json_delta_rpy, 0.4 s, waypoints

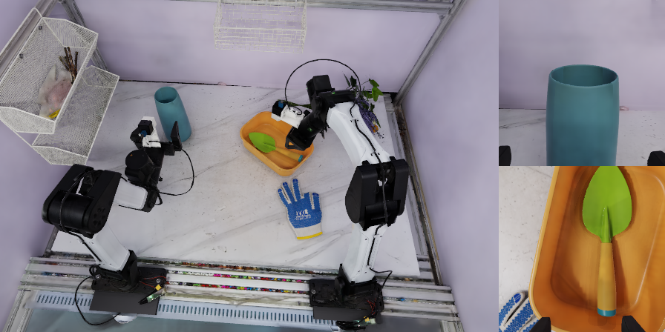R 417 -140 150, 16 37 -91, 90 -43 -2, 45. L 425 263 177, 100 -1 7, 0 -100 0, 88. Camera -116 -36 915, 49 2 -87, 7 -100 1

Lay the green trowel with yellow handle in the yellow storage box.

{"right": {"position": {"x": -0.1, "y": 0.0, "z": 1.7}, "rotation": {"roll": 0.1, "pitch": -0.2, "yaw": 0.0}}, "left": {"position": {"x": 0.0, "y": 0.0, "z": -0.2}}}
